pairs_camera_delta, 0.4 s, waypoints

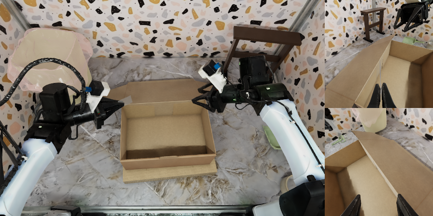R 120 -41 697, -78 1 62, 46 -67 59, 49. L -138 -12 676, 86 -25 45, 46 75 -47, 2. Camera 850, 0 -48 -87

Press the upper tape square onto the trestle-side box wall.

R: position x=+41 y=+22 z=+13 rotation rx=-17.7 ry=+30.8 rz=+17.4 grip=+1 | L: position x=-94 y=+31 z=+24 rotation rx=+5.7 ry=-13.5 rz=-24.8 grip=-2
